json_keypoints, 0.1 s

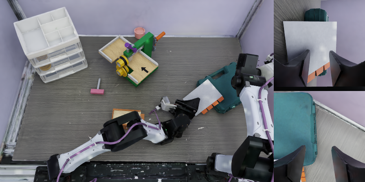R 289 -454 189, 33 -69 -65, -89 -46 4, 47. L 313 -270 48, 91 -39 -10, 5 -13 99, 35. Camera -153 4 980, 49 -1 -87, -1 -100 0
{"right": {"points": [250.0, -371.7, 267.1, 319.0, -438.4, 187.6, 259.4, -469.6, 190.6]}, "left": {"points": [203.0, -223.0, 59.7, 314.1, -273.8, 75.4, 311.4, -266.5, 20.8]}}

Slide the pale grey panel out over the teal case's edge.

{"right": {"points": [249.8, -371.6, 267.0, 319.1, -438.3, 187.7, 259.3, -469.6, 190.5]}, "left": {"points": [205.0, -222.9, 68.0, 316.0, -273.3, 85.9, 313.7, -267.0, 30.3]}}
